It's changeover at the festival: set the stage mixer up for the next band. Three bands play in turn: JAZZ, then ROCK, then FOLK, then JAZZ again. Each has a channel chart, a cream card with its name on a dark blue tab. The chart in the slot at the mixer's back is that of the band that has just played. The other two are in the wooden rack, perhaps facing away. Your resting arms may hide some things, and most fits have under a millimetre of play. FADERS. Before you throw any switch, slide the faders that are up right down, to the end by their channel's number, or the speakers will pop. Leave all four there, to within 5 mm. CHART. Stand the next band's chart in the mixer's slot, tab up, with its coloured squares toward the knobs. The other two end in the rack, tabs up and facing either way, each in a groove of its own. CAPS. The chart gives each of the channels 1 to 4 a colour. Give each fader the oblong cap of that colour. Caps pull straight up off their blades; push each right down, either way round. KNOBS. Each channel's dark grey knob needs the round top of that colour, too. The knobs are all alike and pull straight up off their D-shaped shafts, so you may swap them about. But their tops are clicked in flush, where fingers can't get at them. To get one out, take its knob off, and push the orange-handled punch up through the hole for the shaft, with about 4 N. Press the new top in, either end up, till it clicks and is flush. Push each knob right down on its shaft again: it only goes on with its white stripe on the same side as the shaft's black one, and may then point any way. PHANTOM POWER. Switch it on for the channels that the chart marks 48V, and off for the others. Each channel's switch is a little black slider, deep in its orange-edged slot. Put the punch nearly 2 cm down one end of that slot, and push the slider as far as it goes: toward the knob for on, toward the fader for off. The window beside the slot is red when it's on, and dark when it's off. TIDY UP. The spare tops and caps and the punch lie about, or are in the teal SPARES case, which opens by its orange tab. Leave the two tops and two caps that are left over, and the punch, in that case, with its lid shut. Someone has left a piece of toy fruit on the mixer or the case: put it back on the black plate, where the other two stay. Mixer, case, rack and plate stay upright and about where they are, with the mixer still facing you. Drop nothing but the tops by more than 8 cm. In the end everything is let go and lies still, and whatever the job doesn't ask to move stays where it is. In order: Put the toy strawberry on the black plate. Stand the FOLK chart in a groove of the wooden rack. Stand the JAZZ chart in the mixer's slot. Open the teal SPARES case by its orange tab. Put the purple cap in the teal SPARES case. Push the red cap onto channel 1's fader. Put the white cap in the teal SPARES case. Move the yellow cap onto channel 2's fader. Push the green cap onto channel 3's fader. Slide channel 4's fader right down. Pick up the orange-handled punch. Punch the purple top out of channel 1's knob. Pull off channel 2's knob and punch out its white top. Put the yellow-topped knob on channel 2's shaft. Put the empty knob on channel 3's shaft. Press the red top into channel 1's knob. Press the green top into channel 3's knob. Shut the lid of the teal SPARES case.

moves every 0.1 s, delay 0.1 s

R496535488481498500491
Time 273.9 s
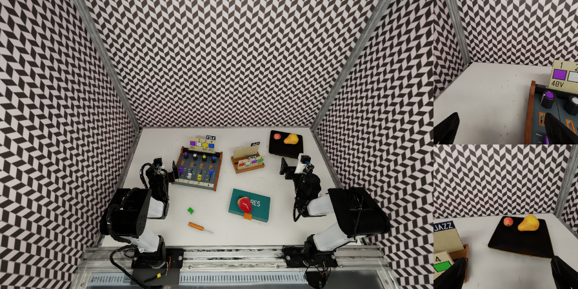C550 R590681380503507600600502497092 L434686379485513598599502515092

R491570476462497500491
R477566458455492503495
R464551445454489506500
R451521439460486508500
R445506440463485509500
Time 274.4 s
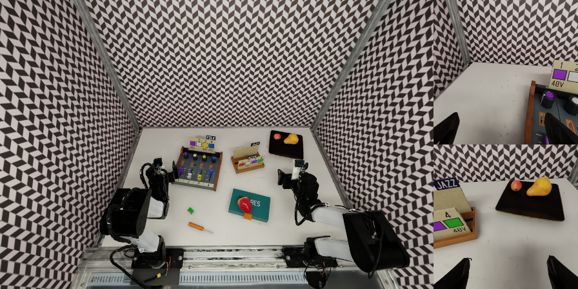C550 R583692370495540591600504504084 L434686379485513598599502515092

R443503443462487505500
R444506442460488502500
R446513441459490495500
R451512442461493489500
R451512447467494484500
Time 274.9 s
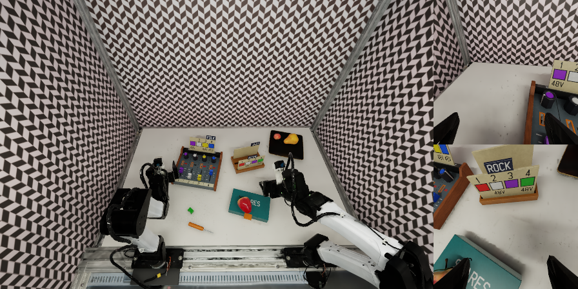C550 R551688349471574560595515528084 L434686379485513598599502515092

R451508453473494482500
R459510460480497482500
R467511465484499482500
R484511475489502485500
R494508484493503488500
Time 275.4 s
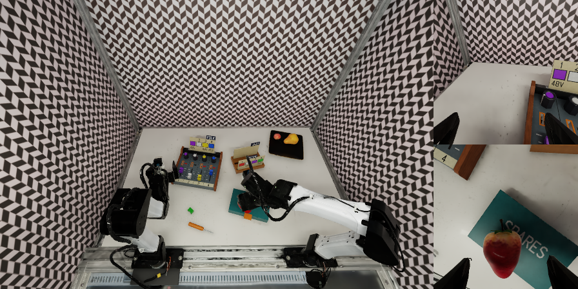C550 R530693333482593533592505538084 L434686379485513598599502515092

R504502493497504493500
R504497498500503495500
R503495500501503497500
R502494501502502498500
R501495501
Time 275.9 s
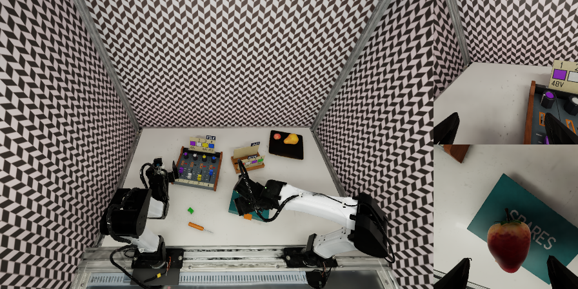C550 R530694331487595530593501536084 L434686379485513598599502515092

R501495502
R501495502
R501497501
hold
hold
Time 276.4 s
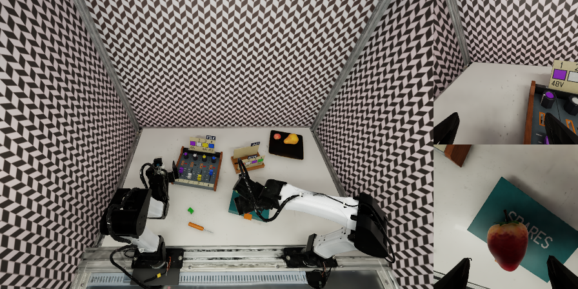C550 R530693331489594532594500534084 L434686379485513598599502515092

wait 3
R499504502
R498508503
R496515506500499500500
R496519508500498501500
R497521508
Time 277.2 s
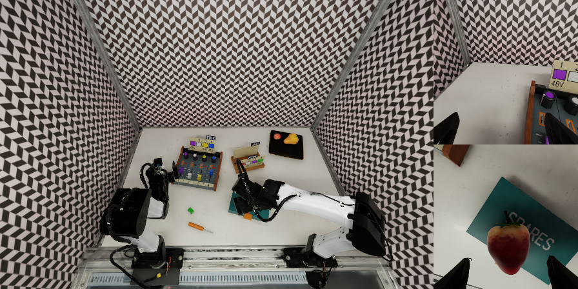C550 R529695332489594532594499535084 L434686379485513598599502515092

R499520507
R498517506
R499515505
R499515503
R500514503
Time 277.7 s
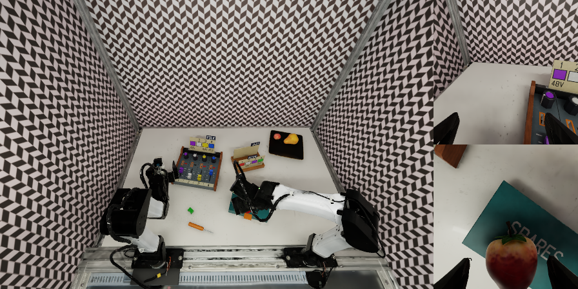C550 R528700334489594533594499535084 L434686379485513598599502515092

R501514502
R501514502
R502512501
R502510500
R502508499
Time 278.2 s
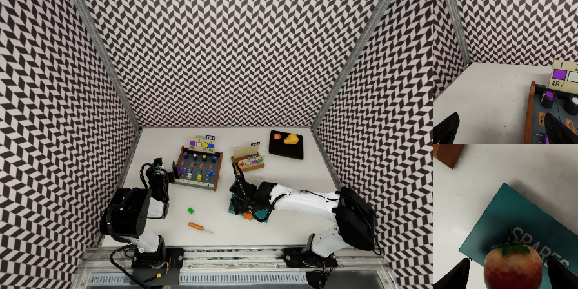C550 R528702335489594533594499535084 L434686379485513598599502515092

R502507499
R503508499
R503507498
R501504498
hold
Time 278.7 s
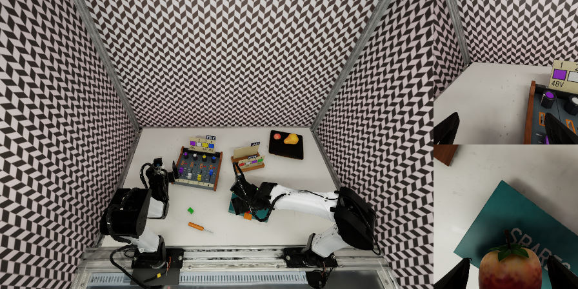C550 R528704335489594532593499536084 L434686379485513598599502515092

hold
hold
hold
hold
R501500501500500500463
R501500500500500500463
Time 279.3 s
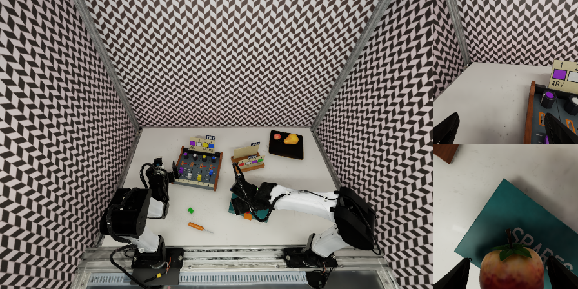C550 R528704335488594531593500537065 L434686379485513598599502515092

R500500500500500500481
R500500500500500500491
R500500500500500500492
R500500500500500500492
R502495499
R503491498499500498490
R504479498
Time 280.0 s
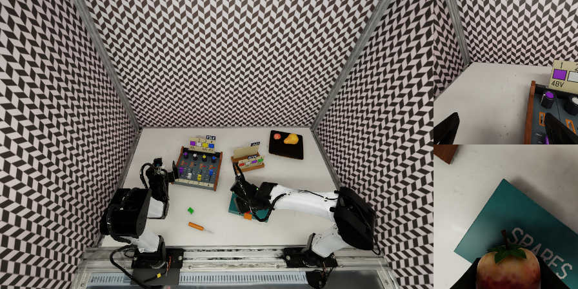C550 R529704335489594531593499536055 L434686379485513598599502515092

R505466498
R504452506501497500490
R506443513502495501490
R517444526501493499490
R527449534500492497490
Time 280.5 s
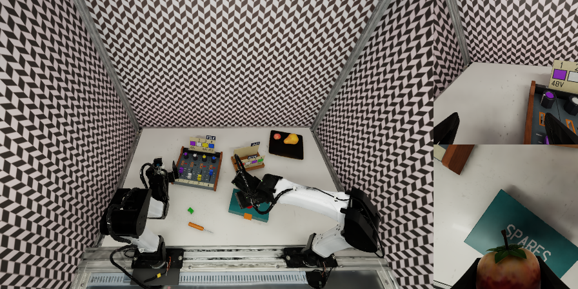C550 R529692338489595531593499538055 L434686379485513598599502515092

R539461543498492496490
R543470547497492496490
R544482550496492496490
R541490551495491497490
R539495552496490499490
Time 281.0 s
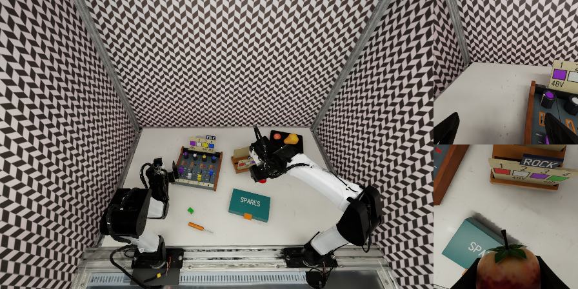C550 R548679363492595529593496538055 L434686379485513598599502515092

R537495554497490500490
R536498556498490501490
R535500557499491502490
R536505556500491503490
R536507556500492503490
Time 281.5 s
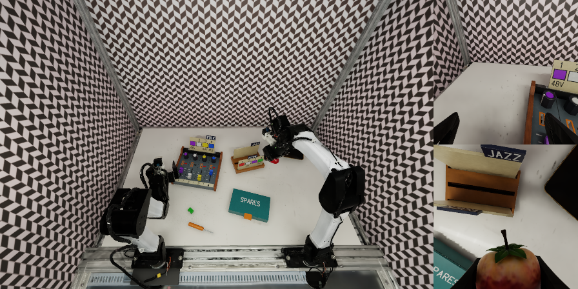C550 R565681386491596526591498541055 L434686379485513598599502515092

R535511555501491503490
R533514556502491503490
R532521553502491503490
R531526551502492503490
R525532543502493503490
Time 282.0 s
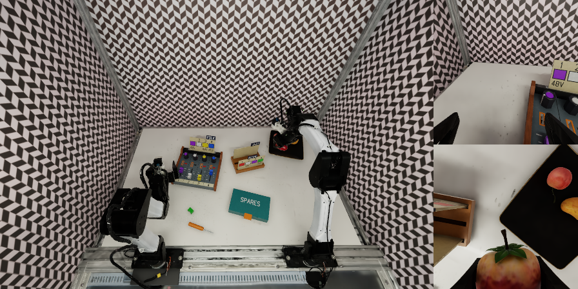C550 R585691413488595528589498545055 L434686379485513598599502515092

R520536536502493503490
R510535523501494502490
R503532519503495502490
R498525512503496502490
R496523509504497503490
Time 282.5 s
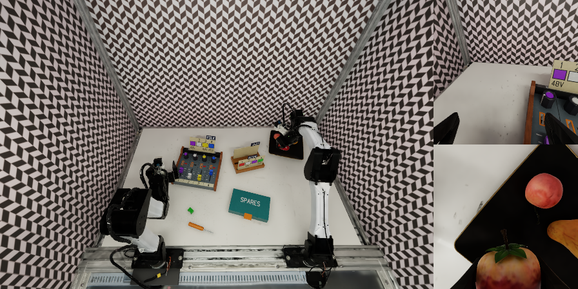C550 R592706422486595527587498549055 L434686379485513598599502515092

R496521506502498503490
R496518504501499503490
R497508505502499502490
R497504503
R497504501
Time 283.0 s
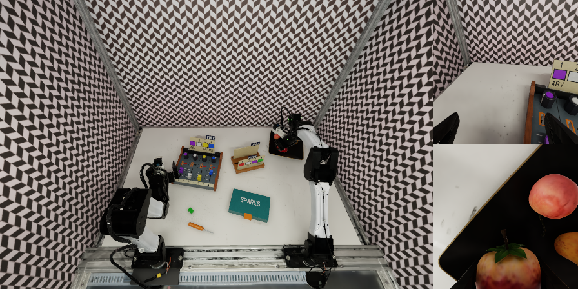C550 R592712423486595529587498550055 L434686379485513598599502515092

R497502501
R497502500
R497502500
R497502500
R498502500
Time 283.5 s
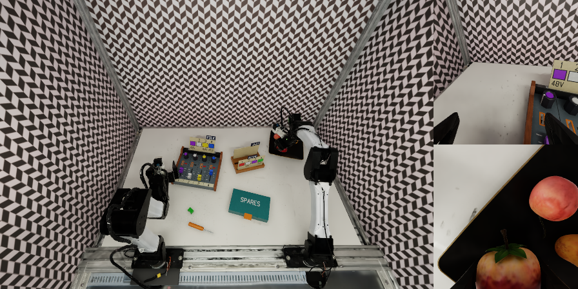C550 R591711424485594529586498550055 L434686379485513598599502515092

R499502500
R499502500
hold
hold
hold
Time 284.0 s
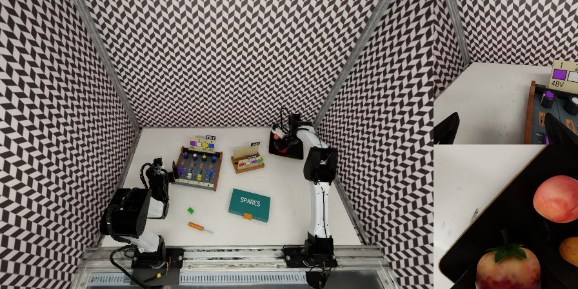C550 R591712423484594529586500551055 L434686379485513598599502515092

R500499500500500500519
R500499500500500500519
R501499500500500500513
hold
hold
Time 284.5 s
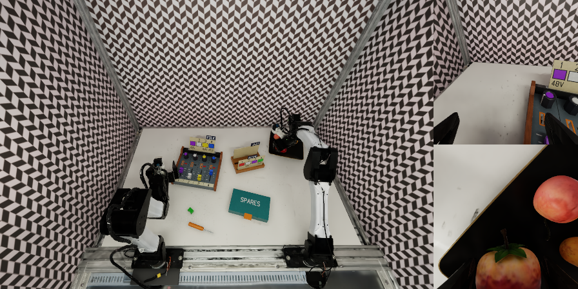C550 R591712423484594529586500551072 L434686379485513598599502515092

hold
R501493498
R502487496
R504473493
R505460491
R502449493503500501500
R498441495505499502500
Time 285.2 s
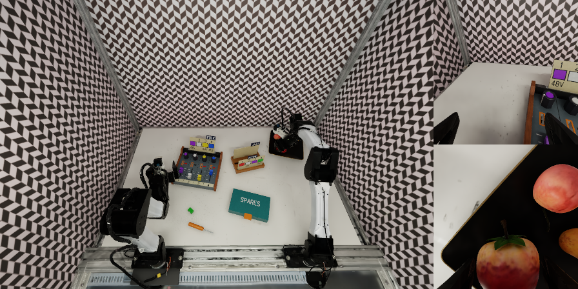C550 R592710421484595525586502550072 L434686379485513598599502515092

R487439501507498504500
R477441505508497506500
R463449508508496510500
R453460508507495514500
R434472510506492518500
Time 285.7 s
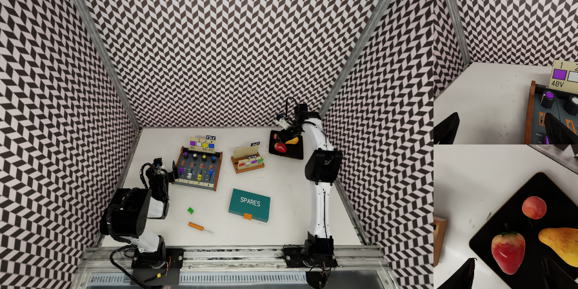C550 R589693425477591534585502552072 L434686379485513598599502515092

R423482512506490522500
R413489513507488525500
R409490513508487527500
R407488510509485528500
R407488507508484529500
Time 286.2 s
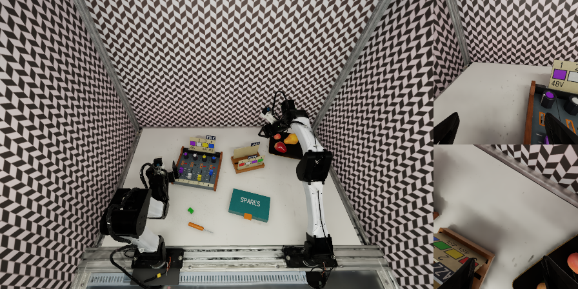C550 R557685430447576538573518567072 L434686379485513598599502515092

R409495498505483528500
R412500492503483527500
R419503484500483524500
R425501482500483523500
R435499480500484521500
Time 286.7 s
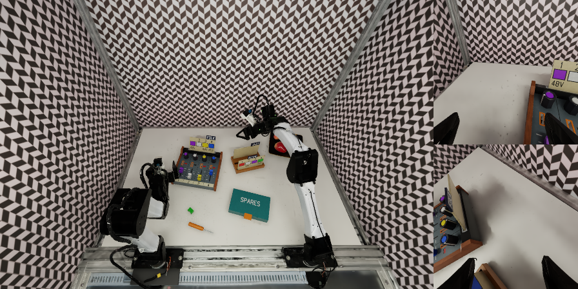C550 R525687426421555525549534580072 L434686379485513598599502515092

R443499479500484519500
R451501479500485517500
R455502479500486515500
R462505479499487513500
R466506480499489511500
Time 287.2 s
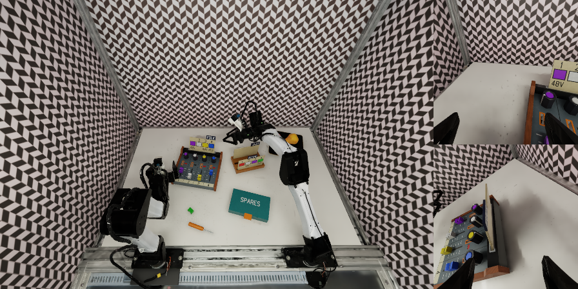C550 R509688420409540511529542586072 L434686379485513598599502515092

R475506485500491509500
R482506488500494506500
R488504493500496504500
R491503494499497503500
R492502494499498502500
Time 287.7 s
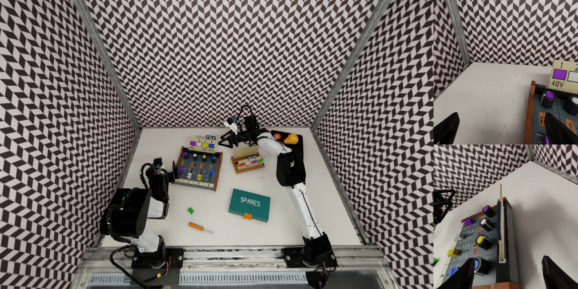C550 R503690417406533504519544588072 L434686379485513598599502515092

R493501495
R493501495
R493501495
R494502495
R495501496
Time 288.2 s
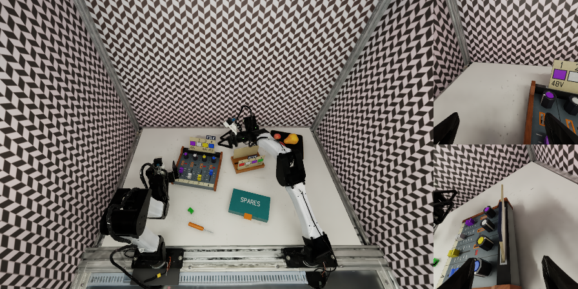C550 R502690416405532503518544588072 L434686379485513598599502515092

R498501498
hold
R501498501
R501498501
hold
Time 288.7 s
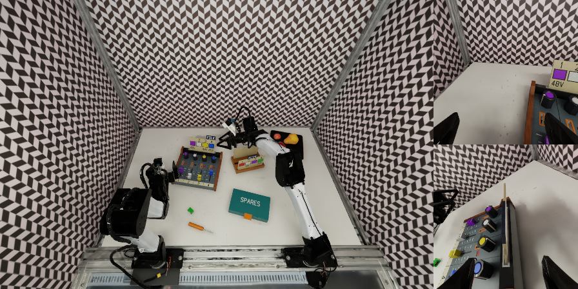C550 R501691415405532502517545588072 L434686379485513598599502515092

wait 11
R496499500501500500460
R493499500501500500460
R487501500501500501476
R481502500502500501495
R479503499
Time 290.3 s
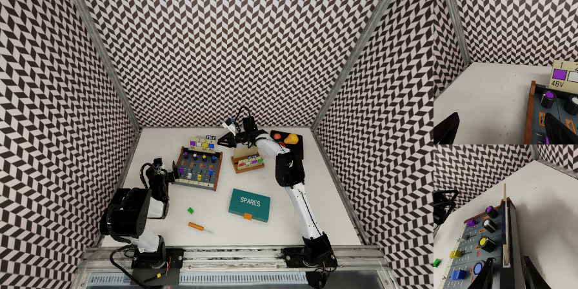C550 R500690415405531502517545588029 L434686379485513598599502515092

R479506500
R483509502
R486510505
R488510505
R489509504
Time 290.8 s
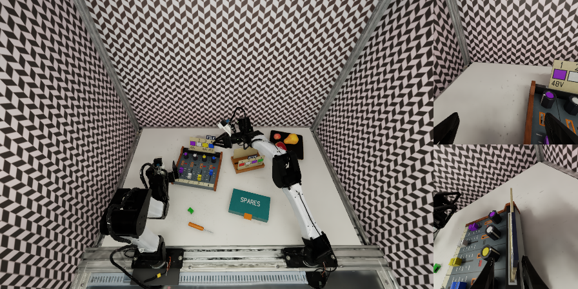C550 R494690414405530501515545588029 L434686379485513598599502515092

R489509503
R488508504
R490508504
R492508503
R495508502
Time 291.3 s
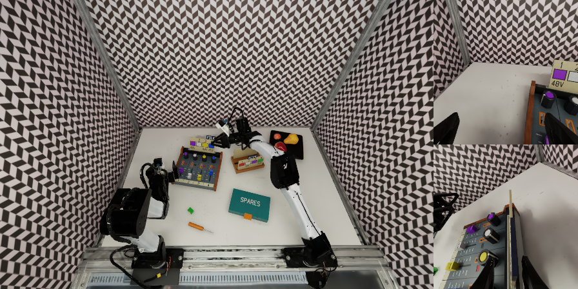C550 R492691414405530501515545588029 L434686379485513598599502515092

R495508503
R495508503
R495508503
R496507502
R497504501
hold
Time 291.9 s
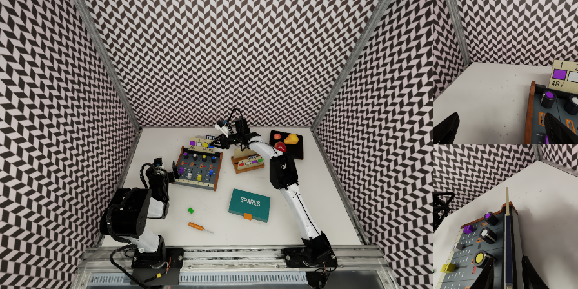C550 R491693415405531502517544588029 L434686379485513598599502515092

hold
hold
hold
hold
R501500500500499500472
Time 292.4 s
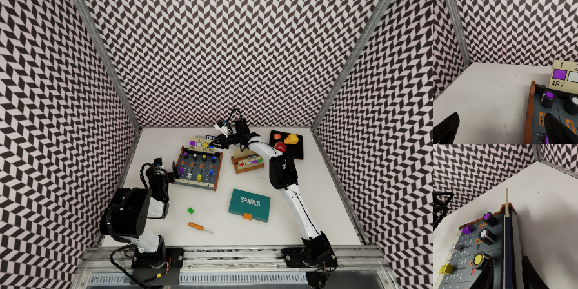C550 R491693415405531503517544588029 L434686379485513598599502515092

R501500500500499500472
R501500500500500500491
hold
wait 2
R501500497503500499498
R500499495506500498498
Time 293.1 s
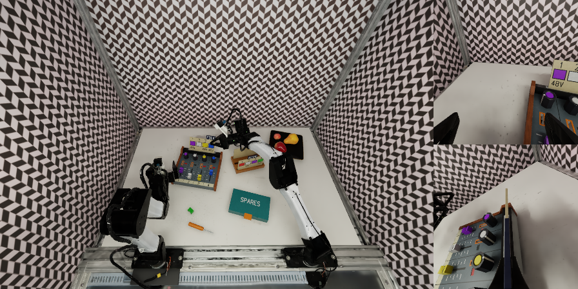C550 R490693415405531503517543589004 L434686379485513598599502515092

R500497493512500497498
R499495491516500496497
R499490493515500496497
R499486496511500496497
R500479500507500497497
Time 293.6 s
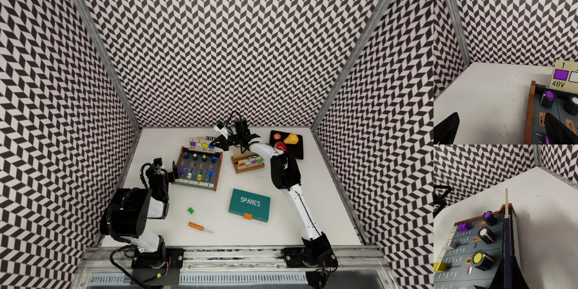C550 R490692413406532506517531594004 L434686379485513598599502515092

R501471502505500498497
R501468503505501499497
R501468503504500500497
R502475502503500500497
R501477502504500500497
